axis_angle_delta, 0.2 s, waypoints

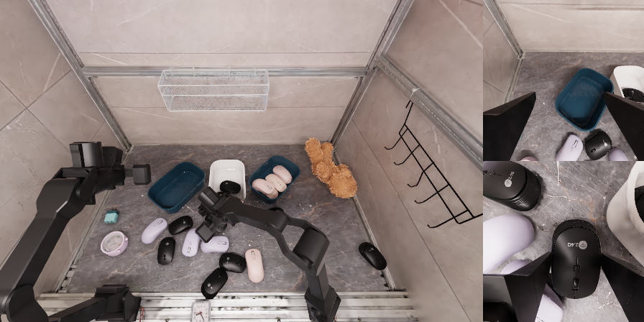R 283 44 36, 25 29 -92, 76 -65 0, 56. L 356 305 283, 76 -1 -65, 0 -100 1, 86. Camera -48 -56 803, 65 -1 -76, -1 -100 0

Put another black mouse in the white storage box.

right position: 0.0 0.0 1.6; rotation: -0.03 0.95 0.30 0.1; gripper: 4.6
left position: 0.0 0.0 0.0; rotation: -0.20 -0.66 -0.72 0.1
